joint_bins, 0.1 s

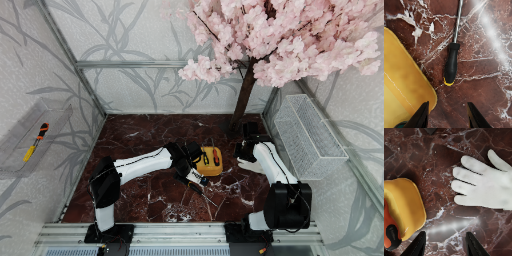R joints 0 82 64 -52 0 17, 317 -307 137, 32 0 -95, -28 -96 -9, 49. L joints -56 110 90 -59 6 65, 214 -43 101, 0 -20 -98, -85 51 -11, 47. Camera -125 -60 888, 64 0 -77, 0 -100 0

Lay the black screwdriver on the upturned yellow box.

128 128 128 128 128 128 134 128 133 133 126 129 130 131
